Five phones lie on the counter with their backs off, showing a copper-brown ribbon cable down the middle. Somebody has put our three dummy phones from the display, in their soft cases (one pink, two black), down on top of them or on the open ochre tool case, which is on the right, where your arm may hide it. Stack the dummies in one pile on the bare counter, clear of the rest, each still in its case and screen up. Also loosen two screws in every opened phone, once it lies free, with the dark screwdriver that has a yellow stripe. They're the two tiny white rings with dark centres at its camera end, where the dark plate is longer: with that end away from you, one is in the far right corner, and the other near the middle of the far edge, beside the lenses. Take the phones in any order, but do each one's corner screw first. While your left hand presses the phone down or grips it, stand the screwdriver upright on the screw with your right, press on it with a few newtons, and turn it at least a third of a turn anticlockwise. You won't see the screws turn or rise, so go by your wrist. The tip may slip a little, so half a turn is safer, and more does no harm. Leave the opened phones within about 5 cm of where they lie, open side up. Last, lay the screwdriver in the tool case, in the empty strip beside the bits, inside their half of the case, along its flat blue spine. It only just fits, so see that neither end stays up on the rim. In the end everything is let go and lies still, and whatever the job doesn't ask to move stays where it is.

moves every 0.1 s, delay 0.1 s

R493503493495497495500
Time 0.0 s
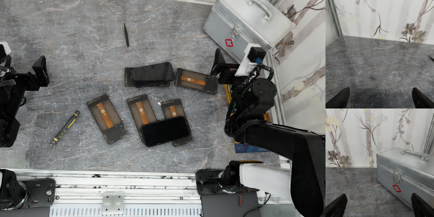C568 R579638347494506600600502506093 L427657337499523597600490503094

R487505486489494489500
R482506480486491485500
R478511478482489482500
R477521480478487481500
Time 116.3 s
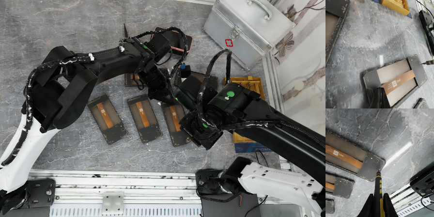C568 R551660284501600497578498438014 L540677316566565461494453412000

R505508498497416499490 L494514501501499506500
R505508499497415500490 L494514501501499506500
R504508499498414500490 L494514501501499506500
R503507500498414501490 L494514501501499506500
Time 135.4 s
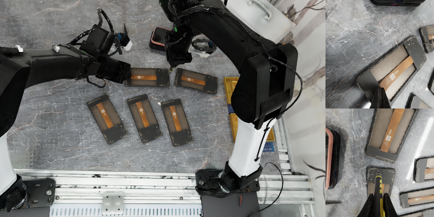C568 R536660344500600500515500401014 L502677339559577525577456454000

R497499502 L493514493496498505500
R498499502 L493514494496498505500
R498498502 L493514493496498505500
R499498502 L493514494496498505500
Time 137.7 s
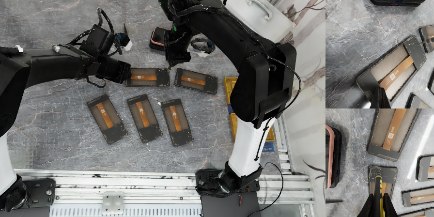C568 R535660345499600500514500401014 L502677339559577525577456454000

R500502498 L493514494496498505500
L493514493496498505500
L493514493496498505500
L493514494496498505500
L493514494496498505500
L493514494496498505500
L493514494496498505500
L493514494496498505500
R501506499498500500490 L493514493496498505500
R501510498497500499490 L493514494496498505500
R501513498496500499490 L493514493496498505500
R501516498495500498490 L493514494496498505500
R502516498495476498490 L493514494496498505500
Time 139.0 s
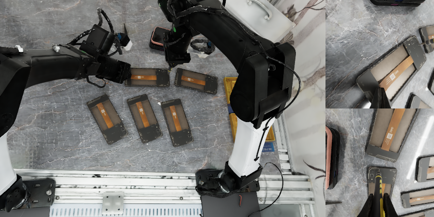C568 R536660345499600500514500401014 L502677339559577525577456454000

R502516497495452499490 L493514494496498505500
R503516497496432499490 L493514493496498505500
R503516497496422499490 L493514493496498505500
R504516498496417499490 L493514493496498505500
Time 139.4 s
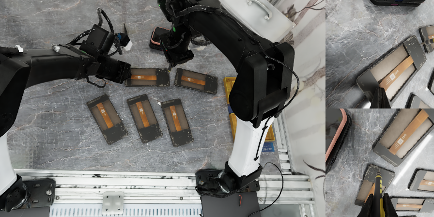C568 R535660345500600499552499415014 L502677339559577525577456454000

R504516497496415499490 L493514494496498505500
R504516498496414499490 L493514494496498505500
R505516499496413499490 L493514494496498505500
R504516499496412499490 L493514494496498505500
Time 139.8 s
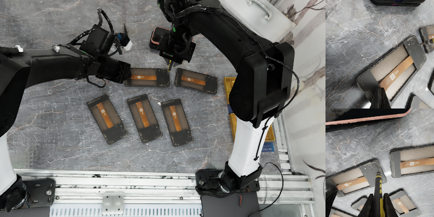C568 R536660345501600498598499478014 L502677339559577525577456454000

R504516500496412499490 L493514494496498505500
R504516501496412500490 L493514494496498505500
R503516501496412500490 L493514494496498505500
R503516502496413500490 L493514494496498505500
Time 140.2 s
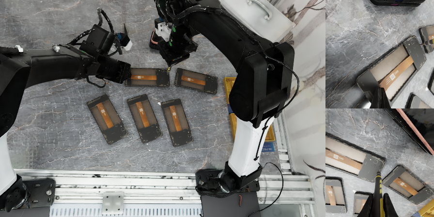C568 R536660345502600498582499558014 L502677339559577525577456454000

R502516502496413500490 L493514493496498505500
R501516502496413501490 L493514493496498505500
R501516502496413501490 L493514494496498505500
R501501502496436501490 L493514494496498505500
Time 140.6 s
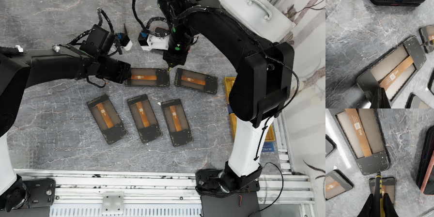C568 R536660345503600499513501599014 L502677339559577525577456454000

R501486501496460500490 L493514494496498505500
R501471501497479500490 L493514493496498505500
R502471500498489501490 L493514494496498505500
R518476493500501501490 L493514494496498505500
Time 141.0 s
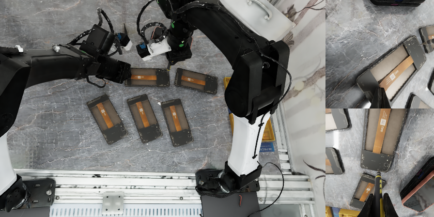C568 R535658346504600498472503596014 L502677339559577525577456454000

R531487486499510501490 L493514494496498505500
R533489486500513501490 L493514494496498505500
R522481497505520503490 L495505496496498505500
R508478504508523503490 L496497497496498505500
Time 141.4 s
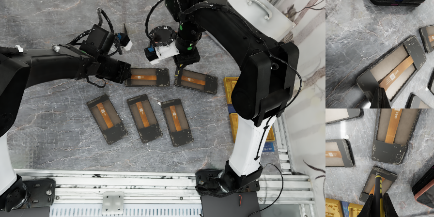C568 R543658342506599492479509597014 L502677339559577525577456454000

R501482504507524503490 L497491498496498505500
R500485502505522503490 L498487499497498504500
R501485501504520503490 L499484501498499503500
R501485501504517503490 L501481502
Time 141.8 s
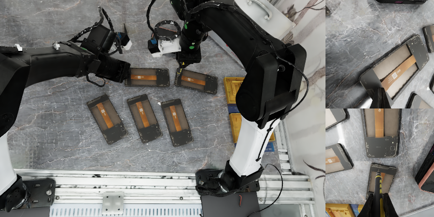C568 R544657342505600494500506600014 L501677339556580523579457456000

R501485501504515503490 L503478503
R501484502504513503490 L506475505
R501485501504512503490 L507472507502500498500
R501485501504512503490 L509469508503500497500
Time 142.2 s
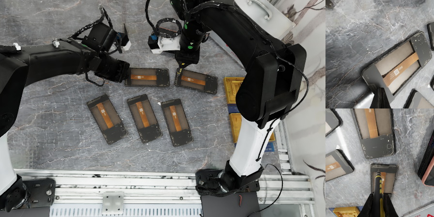C568 R544657342505600494513505599014 L500677338553582520581458459000

R501485501504510503490 L509470508504500497500
R501484501504507503490 L508473507504500497500
R501485502504504503490 L508475506504500497500
R501485502504503503490 L509475507505500496500
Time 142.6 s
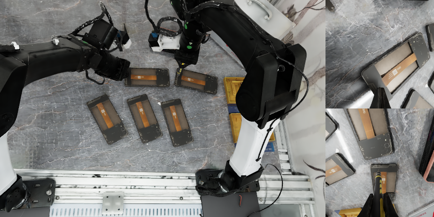C568 R544657342505600494521505598014 L500676339552583520581459459000

R501484501504502503490 L509474508505500496500
R501484501504501503490 L509474508505500496500
R501485501504501503490 L509475507505500496500
R500490501502500502490 L506480504504500496500
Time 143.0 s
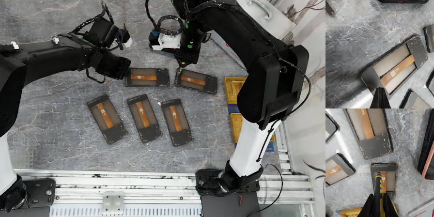C568 R544655343504600496522503597014 L501674340553583521581459458000

R500496500 L503484502503500497500
L502487502502500498500
L502492501
L501498500
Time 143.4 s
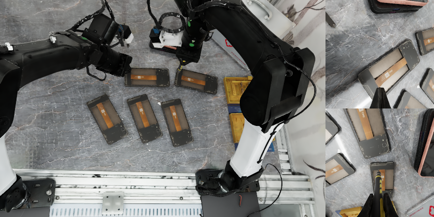C568 R544653343503600498522501597014 L502670341554581523580459457000

hold
hold
hold
hold
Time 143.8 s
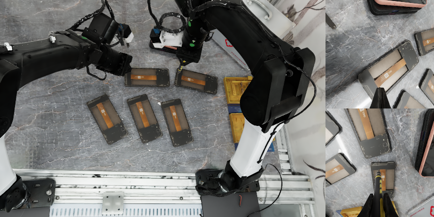C568 R544653342503600497523502597014 L502670341554581523580458457000

R499501502
R499502502
R500503501500524500490
R500504499500548499490
R500504499500567499490
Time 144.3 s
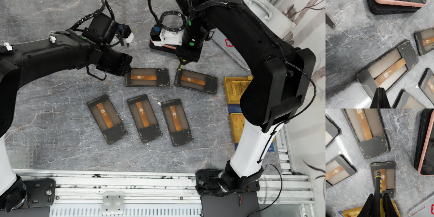C568 R544652343502600498531501595014 L502670340554581523580458457000

R500504499500578499490
R500504498500583499490 L502489500
R500504498500585499490 L504479500
R500504498500587499490 L514474500501501499500
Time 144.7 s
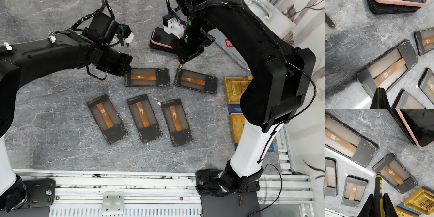C568 R544652343502600497585500552014 L502669340554581522580458458000

R500504498500587499490 L523475500
R500504497500588498490 L530484499
R500504497500588498490 L532494498
R500504498500588498490 L531505500498500502500
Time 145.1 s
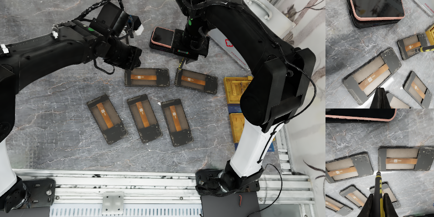C568 R543652342500600497596499473014 L511659341558578524577457454000

R500504498500587498490 L529516503497499503500
R515504494501571498490 L527525504496498505500
R529504489501555499490 L525527503496498505500
R529501490502536499490 L517524503497497505500
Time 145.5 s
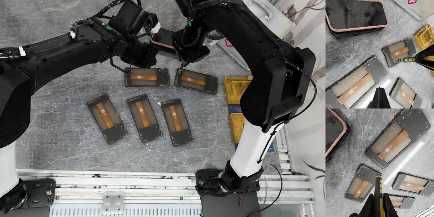C568 R545654341501600495551495414014 L522656341560577522575455452000

R533492493506529500490 L518522504498498504500
R533490495508525500490 L520521505498498504500
R527494493506519500490 L517522506498498504500
R531495494506520499490 L520523504498498505500
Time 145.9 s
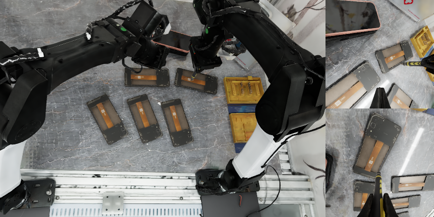C568 R556654337500600495523495403014 L530656342560577522575455452000

R534496493506521499490 L521525503498498505500
R529497493505517499490 L517524504498498505500
R533496493505519499490 L517526503498498505500
R532497493506519499490 L516527504498498505500
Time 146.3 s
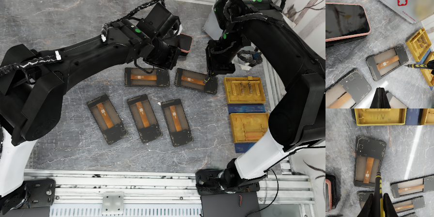C568 R566653335499600497503497400014 L538657342561577521574454451000

R528498492505517499490 L514527505499498504500
R523505494505516499490 L511528504499498505500
R516510498505514499490 L508528503498498505500
R512515498504513499490 L507526505499498504500
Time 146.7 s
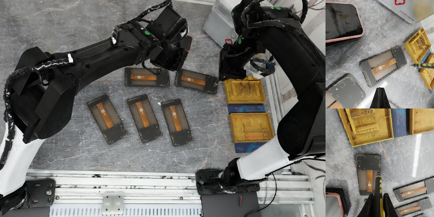C568 R575654332498600499486499401014 L543658342561577521574454451000

R511513500504512500490 L505526504499498504500
R509509502505511499490 L503526503499498505500
R506503503505507499490 L503527504499498504500
R503499503505505499490 L503529504499498504500
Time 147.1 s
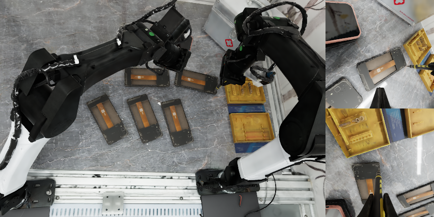C568 R578658331498600499476499403014 L546659343561577520574454451000

R502498502504503499490 L503531504499498504500
R502498500503503499490 L502532505500499504500
R503499499503502499490 L502531505500499504500
R503499499503502498490 L502526505501499503500
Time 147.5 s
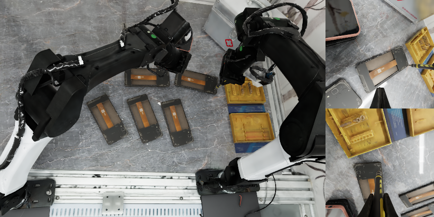C568 R578659332497600501474500403014 L546662342560578519575454452000

R502498500502501498490 L501523506501499503500
R502499501 L502521506502499502500
R502500501 L502521506502499502500
R502500500 L501521506502499502500
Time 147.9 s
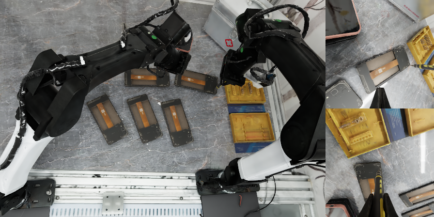C568 R578658331497600503473502404014 L546663342559578519575454452000

L501522506501499503500
L500520504501499503500
L499515502
L500503502
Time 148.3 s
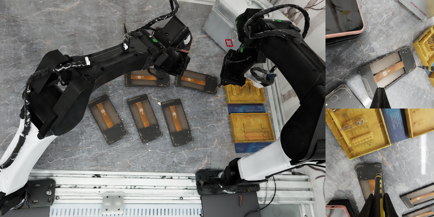C568 R578658331499600503473502404014 L546668343557579520577456453000

L501497501
L500498500
hold
hold
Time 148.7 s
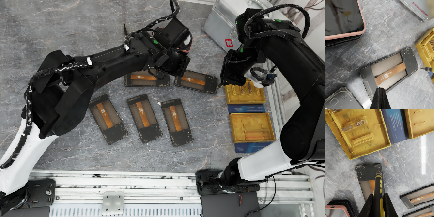C568 R579658331499600503473502404014 L547669344557579521577457453000

L499499499
L499499499
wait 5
R500501501 L500510499
L501518500
R500502502 L502521500
R500503501 L503521502
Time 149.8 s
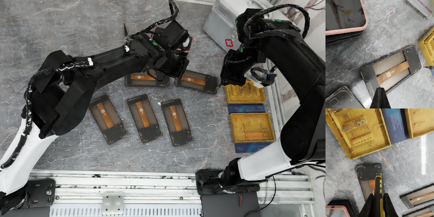C568 R579658331499600503473502404014 L546671343557580520577457453000

R500503501499500501490 L504523503
R500504500 L503524502
R499505500498500500490 L501524501
R499506500 L499521499
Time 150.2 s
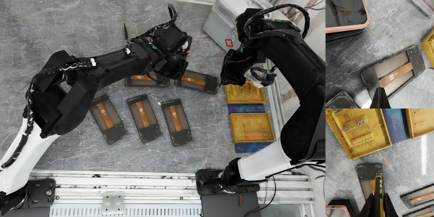C568 R579658331499600503473503404014 L546675343558579521577457452000

R499507500497500500490 L499519499
R500508499496500500490 L499517500
R500509499496500500490 L499515500
R500510500496500500490 L497517499
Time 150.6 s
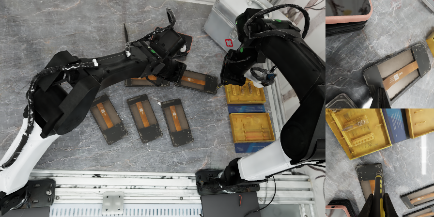C568 R579658331499600503473503404014 L546677343558578521576457452000

R500509501497500501490 L496517498
R500508501 L494517496497499503500
R499507501 L493517496496499504500
R499507500 L492517495496499504500
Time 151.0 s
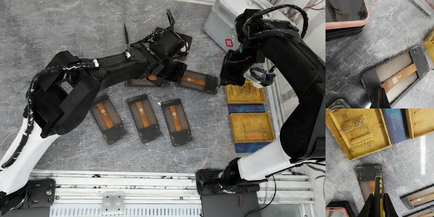C568 R579659331499600502473502404014 L547677344560576523575456451000

R499507500 L492517496496499504500
R499506500 L492517495496499504500
R499503500 L492517495496499504500
L493517495496499504500
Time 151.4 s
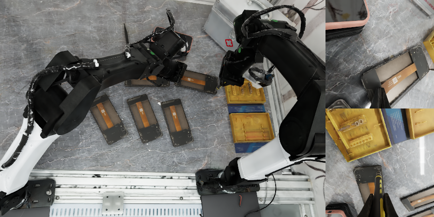C568 R579660332499600500473500404014 L547677344560576523575456450000

L492517495496499504500
L492516495496499504500
L493516495496499504500
L493516494496499504500
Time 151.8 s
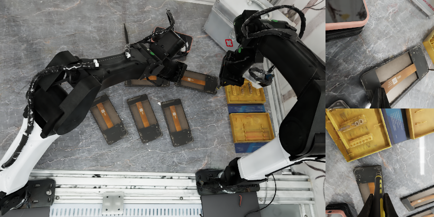C568 R579660332499600500473500404014 L547677344561576523574456450000

L493516494496499504500
R499504500498500500490 L492516495496499504500
R499507499497500500490 L492516495496499505500
R499509499496500500490 L492517494496499505500
